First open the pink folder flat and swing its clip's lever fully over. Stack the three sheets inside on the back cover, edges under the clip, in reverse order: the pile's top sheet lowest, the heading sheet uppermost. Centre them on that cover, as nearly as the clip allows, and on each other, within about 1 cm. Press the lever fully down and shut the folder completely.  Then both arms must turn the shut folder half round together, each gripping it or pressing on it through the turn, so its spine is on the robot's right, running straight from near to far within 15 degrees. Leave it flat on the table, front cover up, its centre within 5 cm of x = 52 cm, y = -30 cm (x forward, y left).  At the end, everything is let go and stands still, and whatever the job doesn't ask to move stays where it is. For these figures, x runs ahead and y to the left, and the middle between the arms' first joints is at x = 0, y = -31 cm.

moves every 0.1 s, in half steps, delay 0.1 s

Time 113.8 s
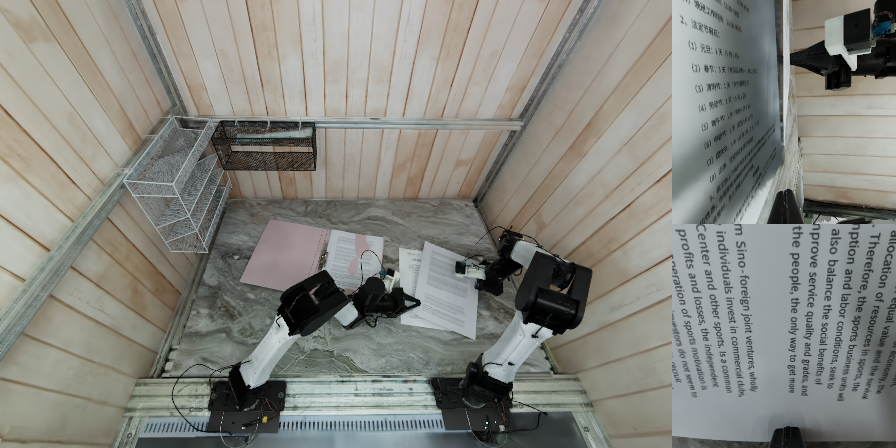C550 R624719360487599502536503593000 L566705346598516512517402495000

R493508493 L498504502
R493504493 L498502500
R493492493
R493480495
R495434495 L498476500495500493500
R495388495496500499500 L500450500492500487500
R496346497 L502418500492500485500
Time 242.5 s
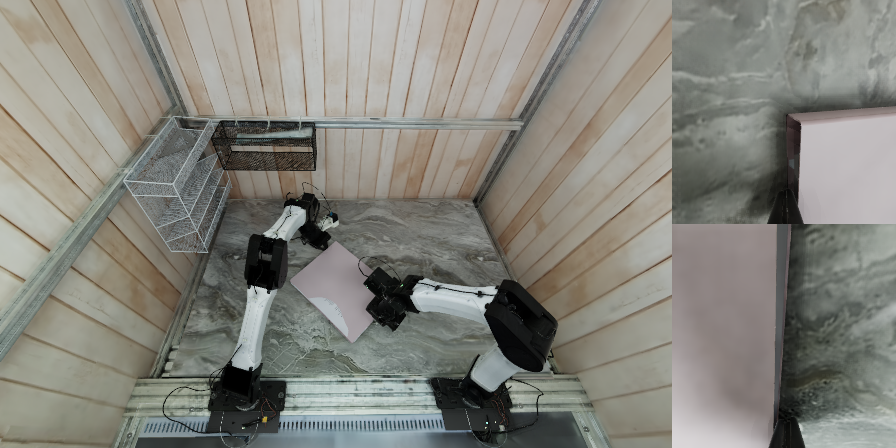C550 R532718333479597513570524433000 L495714402548588498564464433000

R480500485508506501500 L536500502507516483500
R482498489508506499500 L536500502507516481500
R483498491508508499500 L536502500505516481500
R487498494509508497500 L535504500505516481500
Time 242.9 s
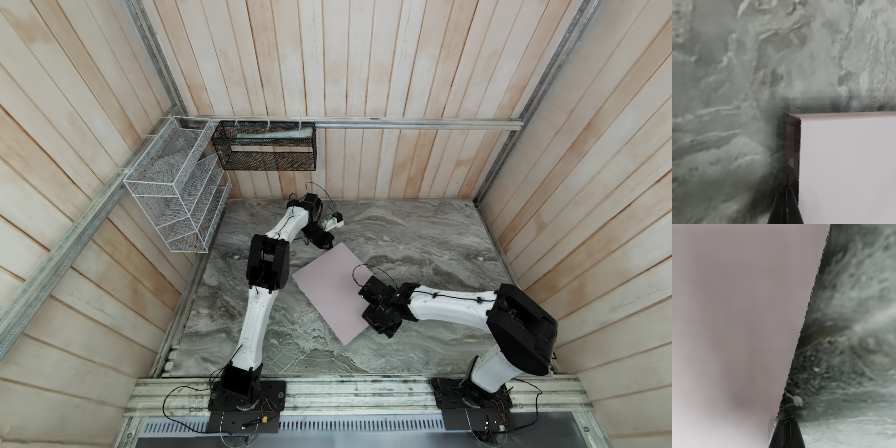C550 R528718329478597514571526435000 L499713402554584498556463426000

R490500496509510495500 L533504497505516481500
R492500499511510494500 L533504497503516480500
R494502501512510492500 L531504495503514480500
R497502504510510489500 L529506495505514483500
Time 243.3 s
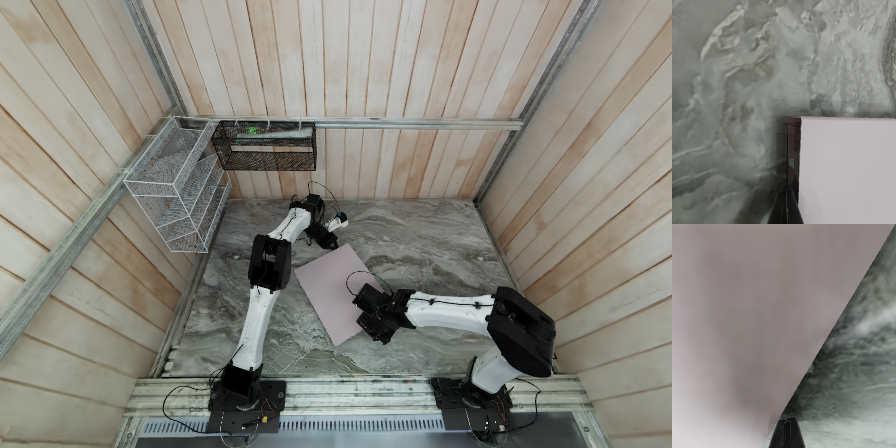C550 R523718325476596516571528435000 L504713402561579497546461420000

R503504509510512488500 L523506496506514487500
R508504512511512486500 L519508497506514491500
R508506513511512486500 L513510496507514495500
R510508516511512484500 L511512498507514497500
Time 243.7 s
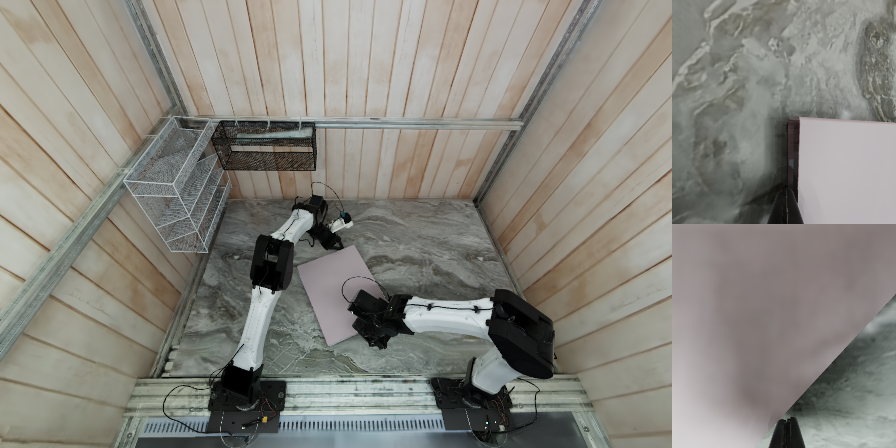C550 R520717322475595518570530436000 L509712401567574495537462415000

R511510518509512481500 L511510498509514497500
R519512519509512481500 L506510499506510499500
R527514523510512479500 L500510500504506501500
R534516524510512479500 L494512499
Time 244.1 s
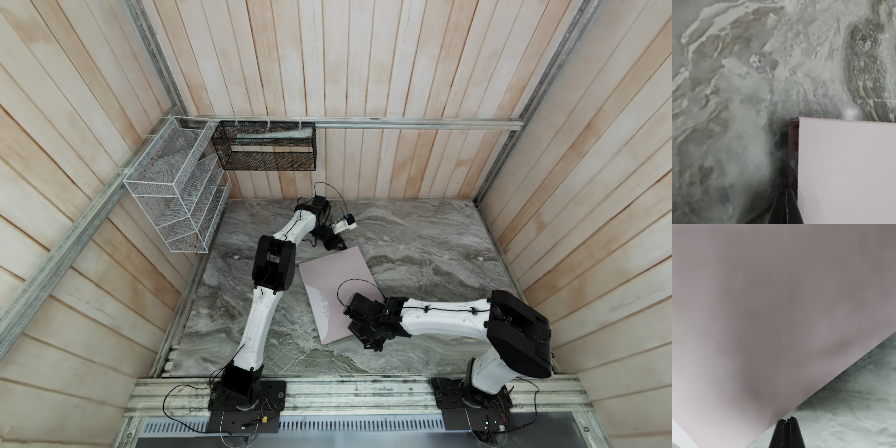C550 R516716321473595518570532436000 L511712401568573495530466411000

R536516524508512477500 L488512498
R538518525508510477500 L486514498495498503500
R538518525508510477500 L486514498495498503500
R539516523508510477500 L487514496493498505500
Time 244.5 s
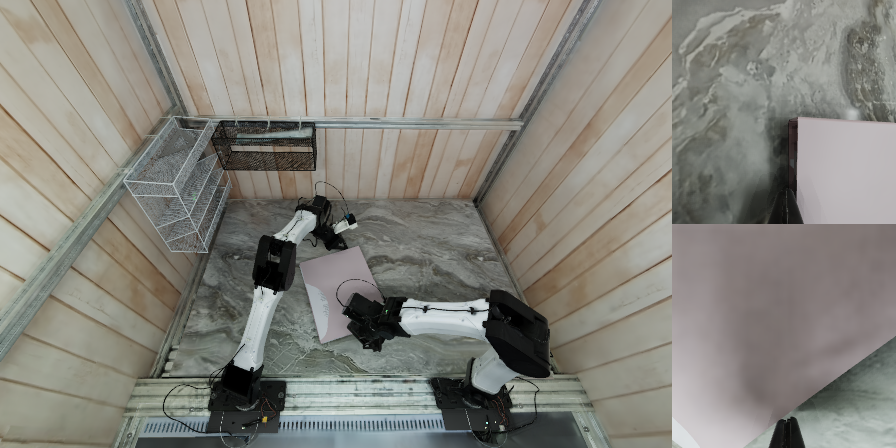C550 R516716322473595519569532436000 L512712401569572495528467410000

R539512523508510479500 L487514496493498505500
R539512521508510479500 L487514496493498505500
R539512521508510479500 L487514496493498505500
R539512521508510479500 L487514496493498505500
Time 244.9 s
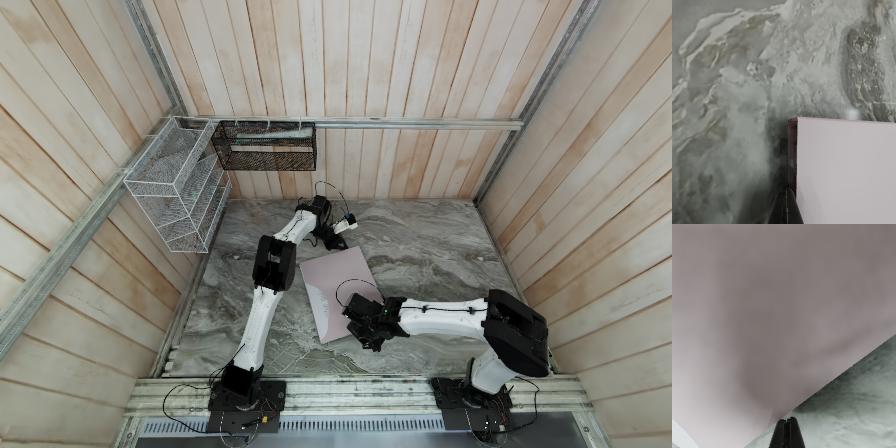C550 R516716322474595519569532435000 L512712401569572495528467410000

R539512521508510479500 L487514496493498505500
R539512521508508479500 L487514496493498505500
R539512521508508479500 L487514496493498505500
R539512521508508479500 L487514496493498505500
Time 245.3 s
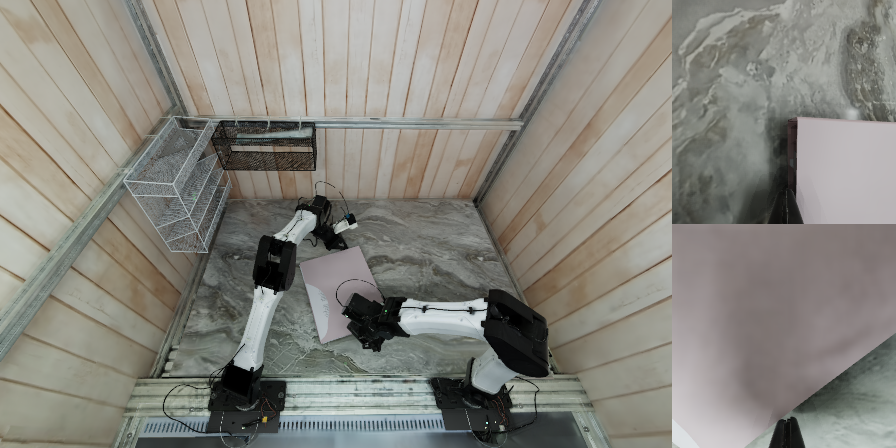C550 R516716322474595519569532435000 L512712401569572495528467410000

R539512521508508479500 L487514496493496505500
R539512521508508479500 L487514496493496505500
R500500500500500500500 L500500500500500500500
hold
hold
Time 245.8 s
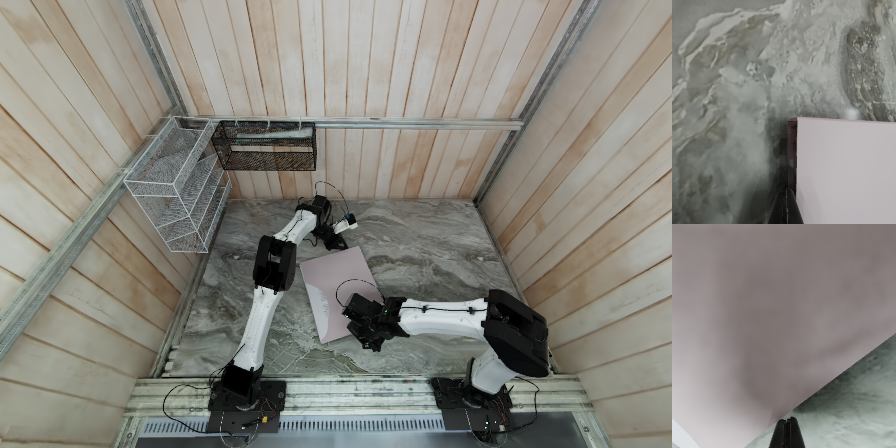C550 R515716322473594519569533435000 L512712401569572495528467410000

R510502502
R518504503499502494500
R518506503499502492500
R518506503499502492500
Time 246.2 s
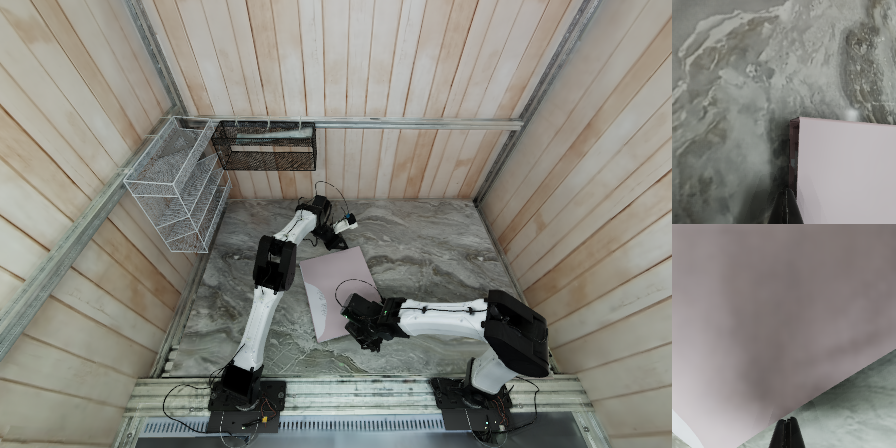C550 R514716321471594519569535436000 L512711401569572495527467410000

R515506494501506484500 L491502503508508501500
R511504486504508474500 L485500506518518503500
R507506481507508469500 L481500507524522504500
R508512477508508465500 L476500512525522506500
R525520474504508464500 L472500520527520507500
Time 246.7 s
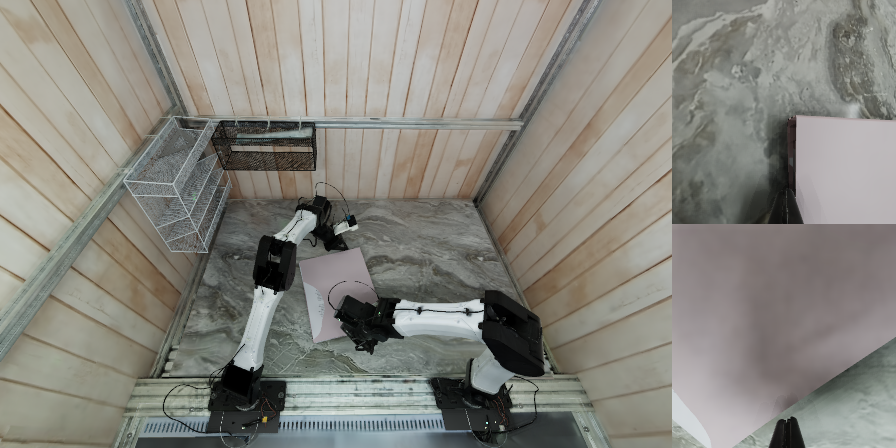C550 R510713323474593526568536436000 L512712398569572491519470407000

R544540455490504464500 L471500540530512505500
R553556440482498464500 L471502554530504503500
R555560440477496468500 L472502560530498503500
R550560442477494470500 L473500564530496503500
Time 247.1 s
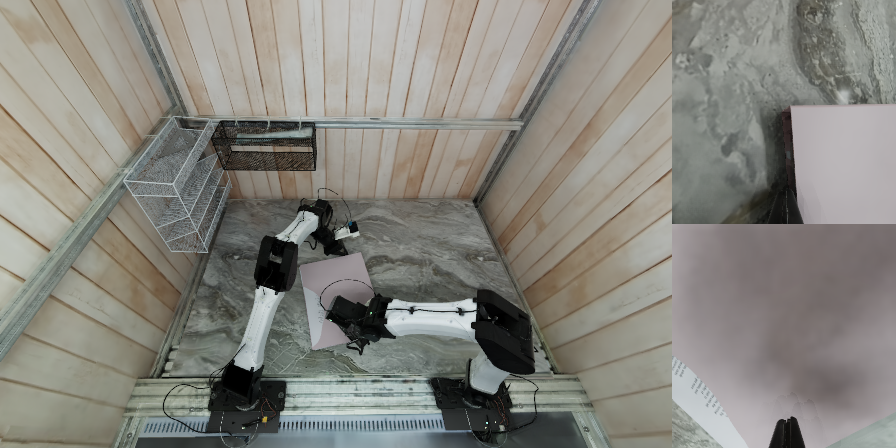C550 R509711327479591535565539435000 L512713394567572484511469406000

R549556439476494472500 L475496565530494503500
R547552439476494474500 L475496567530494503500
R547550439476492474500 L475496567528492503500
R547548439476492474500 L475496567528492503500
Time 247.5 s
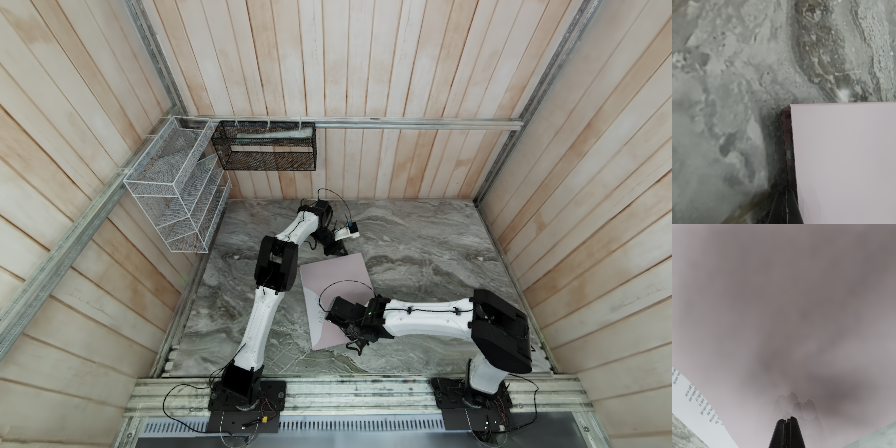C550 R509712327481592535565539434000 L512713394567572484510469405000

R547548439478492474500 L475496567528492503500
R545548439478492474500 L480496561528494503500
R546546443478494476500 L480496558526494502500
R542536454479496478500 L486496548524496504500
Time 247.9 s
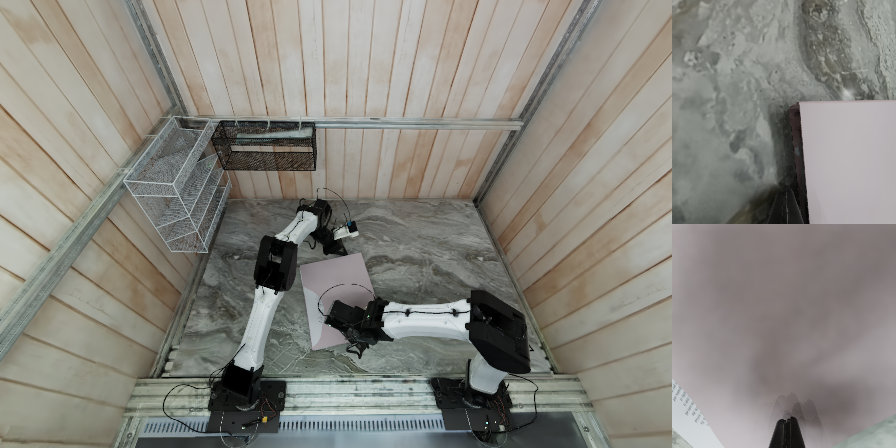C550 R510714324483593533567536435000 L511713396567573486511472405000

R537528464481496483500 L490496537520498503500
R534526465483496483500 L496496526514498502500
R536526466483496483500 L500496514508500501500
R536526467483496483500 L499496506
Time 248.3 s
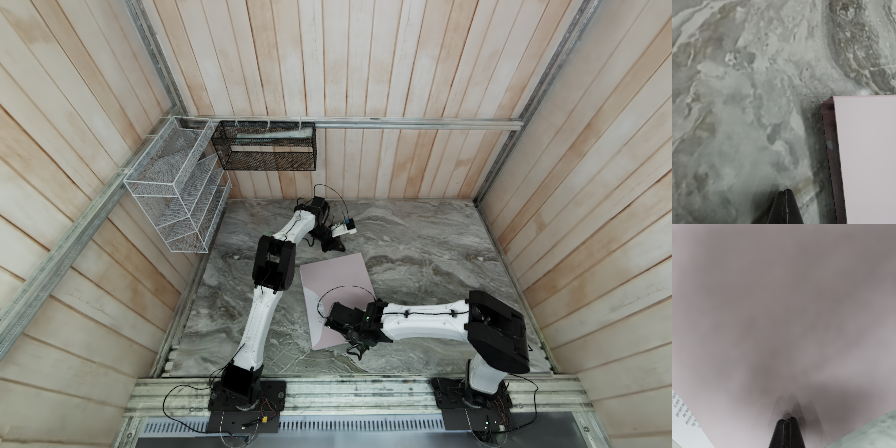C550 R510715324484593533567535435000 L509714400567574493512479403000

R536526467483496483500 L500496502
R534526465483496483500 L500496498
R536526466483496483500 L500496498
R536526467483496483500 L503496496
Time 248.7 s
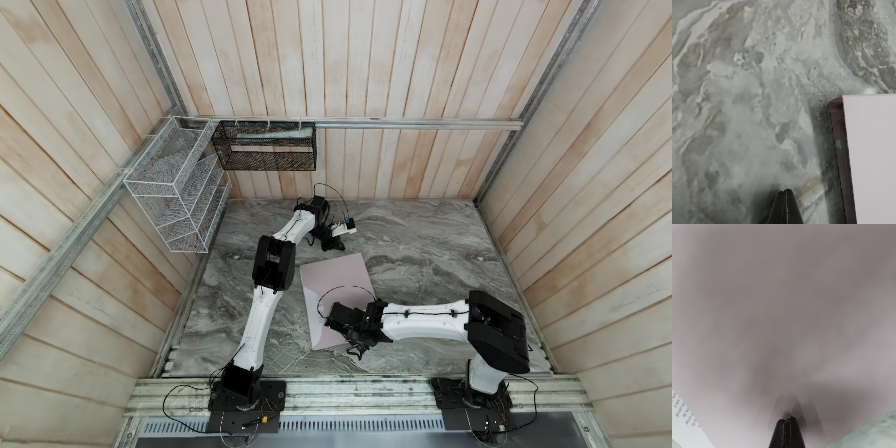C550 R510715324484593533567535435000 L509714401566575494513481403000

R534526467483496483500 L503496496
R534526465483496483500 L503496496
R536526466483496483500 L503496496
R536526467483496483500 L503498494
R534526467483496483500 L503500494
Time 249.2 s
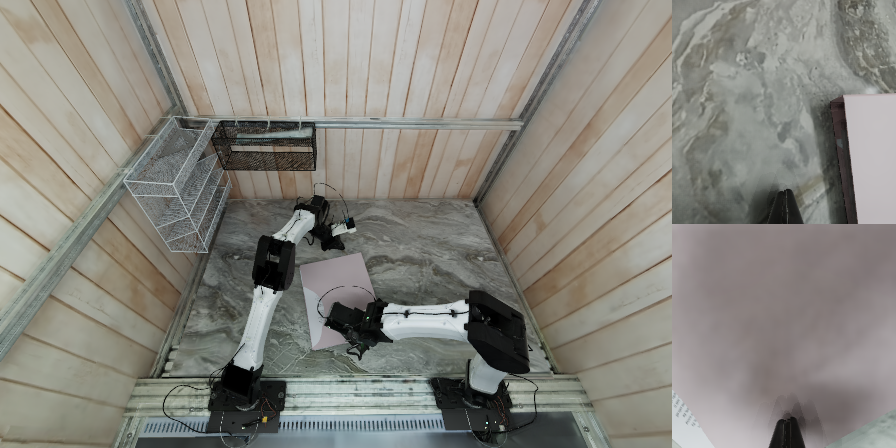C550 R510715324484593533567535435000 L509713401566575495513482402000

R500500500500500500500 L500500500500500500500
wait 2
R503502496
R503486496
R503470496
R508468491497484493515 L501500494498502500500
R511468486498470489515 L504500488
R513468484500456486526 L505498483494504501500
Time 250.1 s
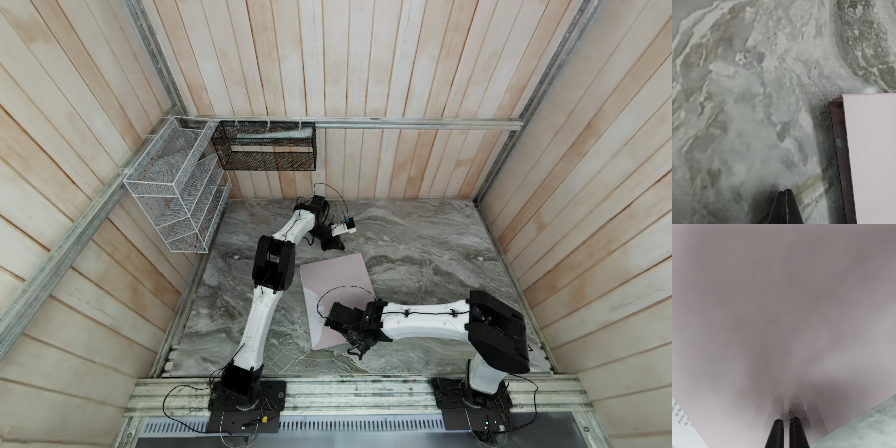C550 R511715323485594531569532436009 L509713401566575494513482403000

R517470481501448484516 L506498479492504501500
R519470481501444484540 L509498473492504501500
R519470481501442484540 L511498473492506499500
R517470483500442486525 L511498471492506499500
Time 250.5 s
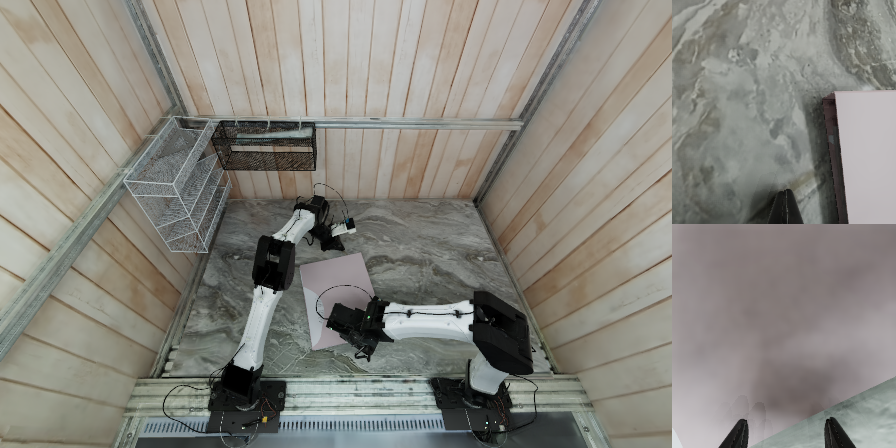C550 R514714319488596525585523452054 L508713400565575493512480403000

R517470483502442486505 L511498469490506498500
R517472483502440486500 L511498471492504499500
R517474483502440486500 L512498476492504497500
R519476483502440486500 L514496480494504497500
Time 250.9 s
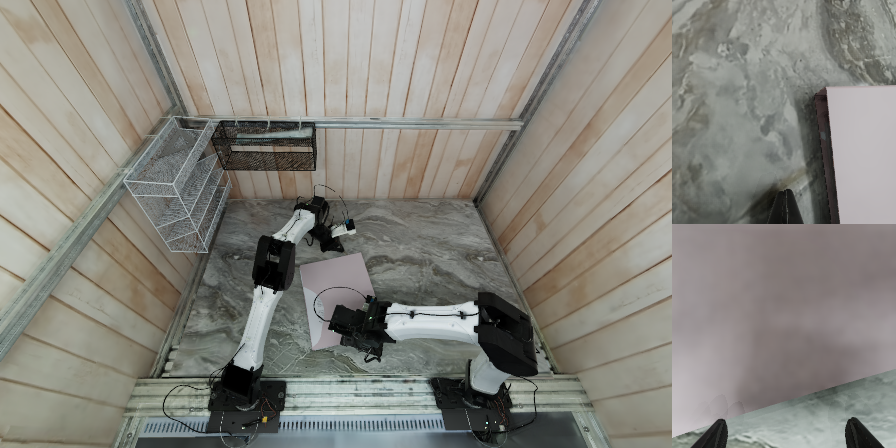C550 R517714315491598520596514476069 L508713399565576490511478403000

R519480483501442484500 L513492482496504497500
R516486487501442484500 L513492482496504497500
R514492490500442486500 L513492484
R507500497501456492500 L511494486
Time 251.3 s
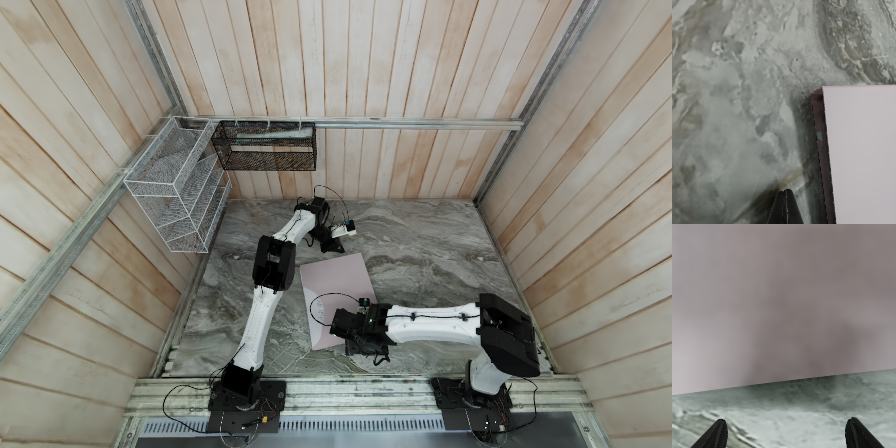C550 R520714312495599516600505502069 L509714398565575489511477403000

R502506500503472496500 L508494489
R500508502504484499500 L503494494
R495508505504490501500 L498494498
R491508507504494503500 L498494500
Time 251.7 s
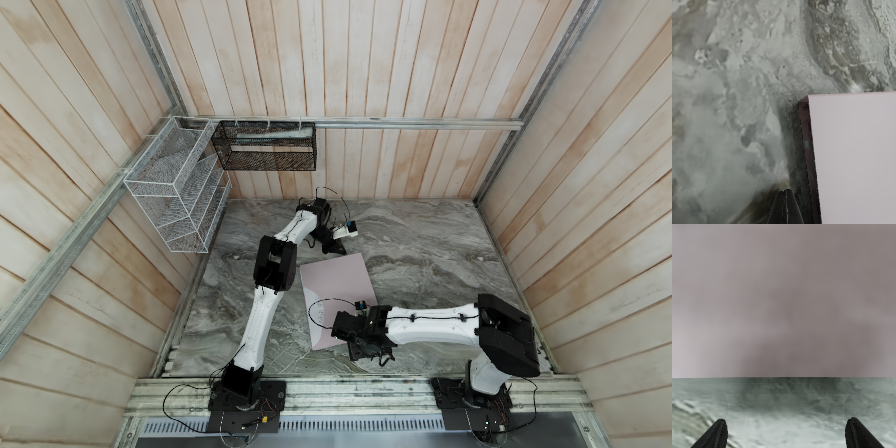C550 R523716311497599514599500515069 L510714396566574487509475404000

R490510509503496505500 L498494502
R490510509505496505500 L498494502
R490504509505496505500 L498494502
R488498510505496505500 L497494504
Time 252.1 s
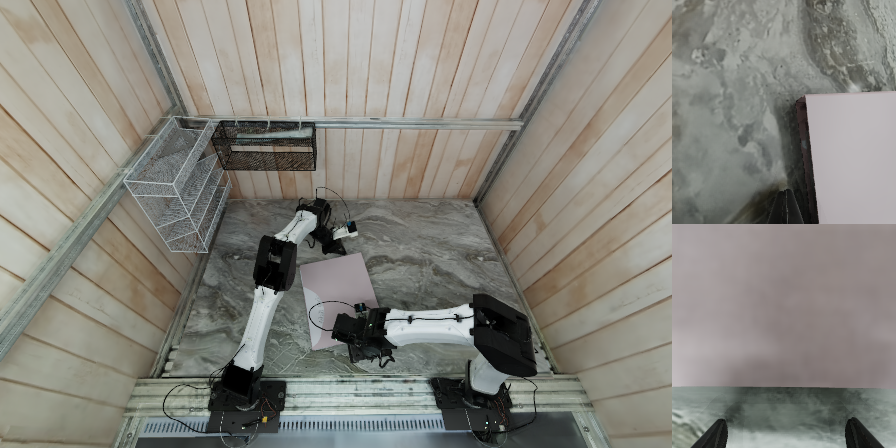C550 R523718310498599514599500516069 L510714396566574487509475404000

R488492510505496505500 L499494504
R490492509504498503500 L499494506
R490492509 L499494506
R490492509 L499494506
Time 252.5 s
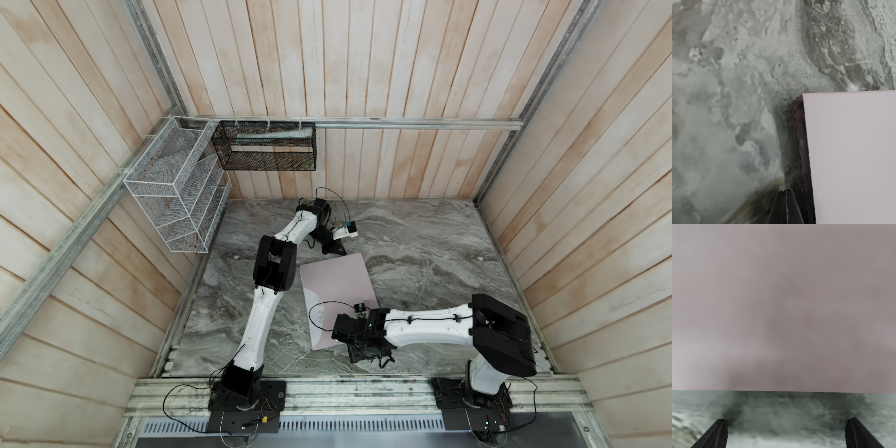C550 R523719310497599514599501517069 L510714395566574486509474404000

R490492509 L499494506
R490490509 L499496506
R490490509 L499496504
R495492507 L501496504
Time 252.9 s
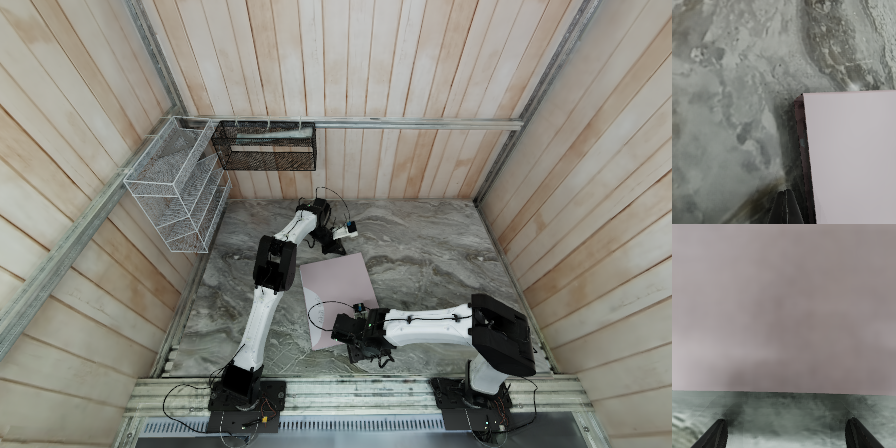C550 R522719311497599514598501518069 L510713396565575487509475404000

R499496506 L501496504
R501498504 L501498504
R501498504
hold
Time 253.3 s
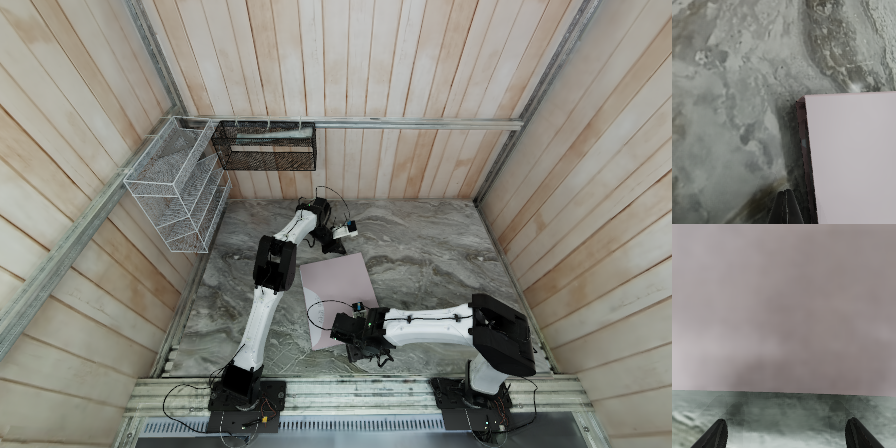C550 R521718311496599515598501518069 L510713396565575488509476403000

hold
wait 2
R499500506 L501502496498500502500
R498500512502500502500 L501504492495498503500
R497502518 L502506488493498503500
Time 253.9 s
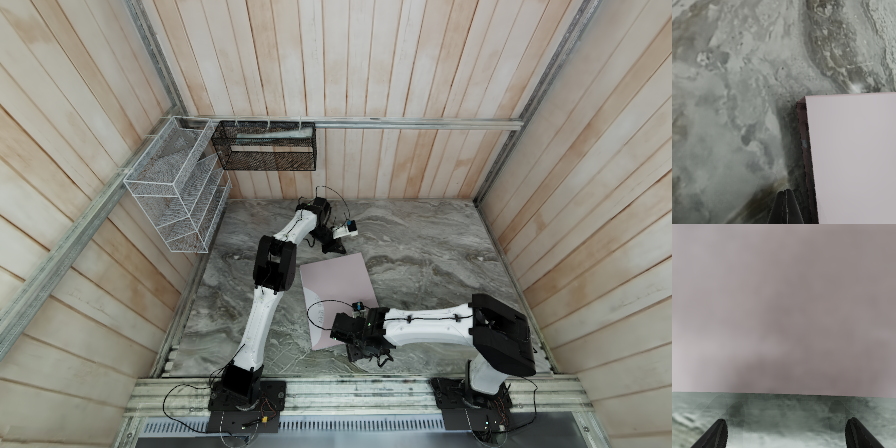C550 R521718311496599516598501518069 L510712396565575488509476403000

R496502522 L503506484493498505500
R494504523 L503508480491498507500
R492504523 L502508478489498506500
R492506523 L502508476489496506500
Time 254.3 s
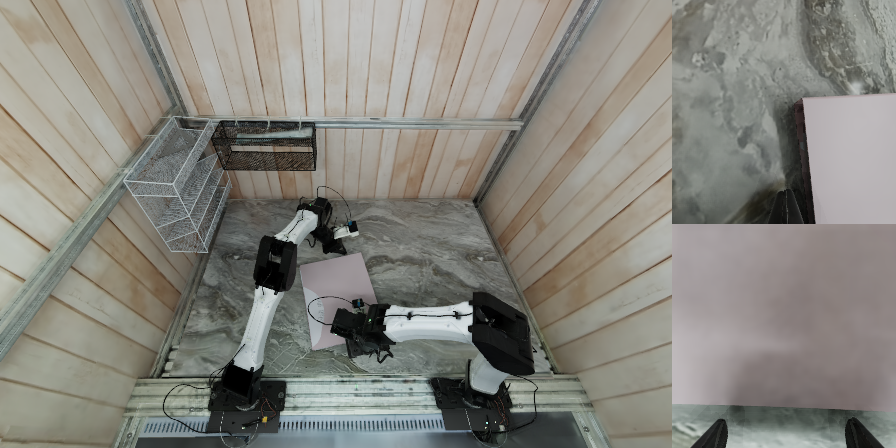C550 R521718314495599516598502518069 L510713395564576487509476403000

R492506523502500500500 L500508478488496508500
R493506517502504502500 L511506482492500501500
R494506511502508502500 L521506485495504495500
R493506507502512502500 L530506489503510492500
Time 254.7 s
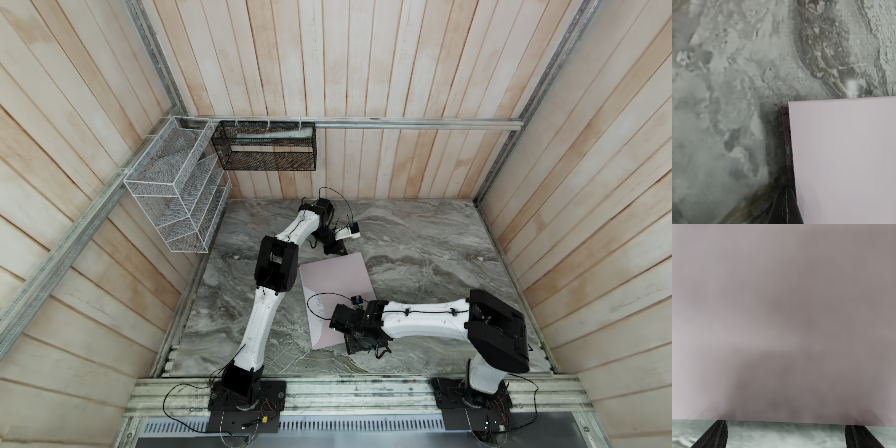C550 R521718316495599516598502518069 L511713394563576486510474404000

R493506507502516502500 L538506492510516489500
R491504507502520502500 L546506492514522488500
R493504507502522502500 L549508488518526487500
R493504505502522500500 L549510486516526489500
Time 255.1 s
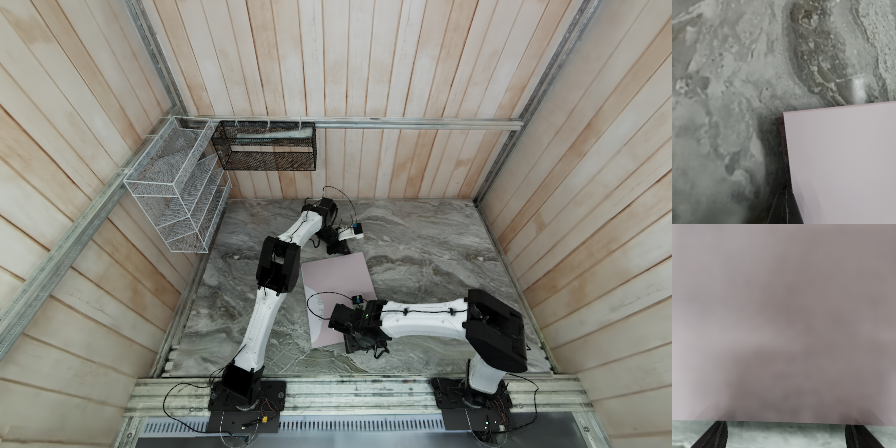C550 R520718317496599516599502513069 L515712394564576488503481402000

R495504505502522500500 L549514484512524490500
R497506504502518500500 L536514482505518493500
R499506506502518500500 L534518479501516492500
R499506504502516498500 L530524479499514492500
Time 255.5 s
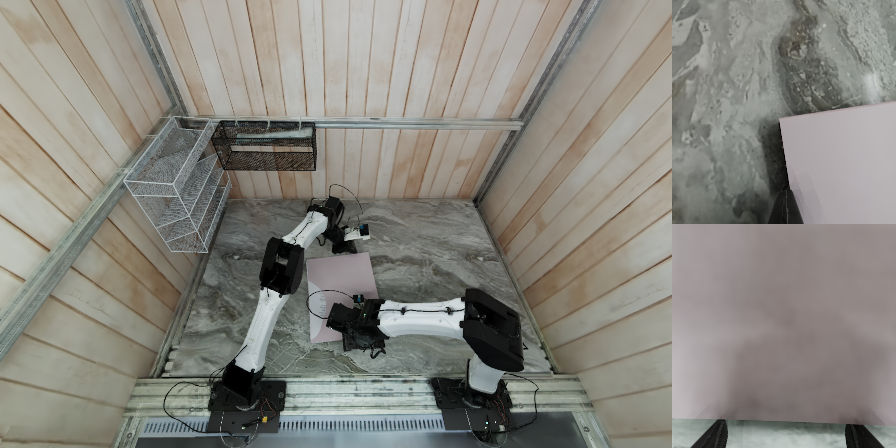C550 R519718317496599517600503505069 L520711395565575490493492401000

R497506504502516498500 L530526479499514492500
R499506504502514498500 L526526478495512493500
R499506504502512498500 L526528476495512493500
R499506504502512498500 L527528474495512493500
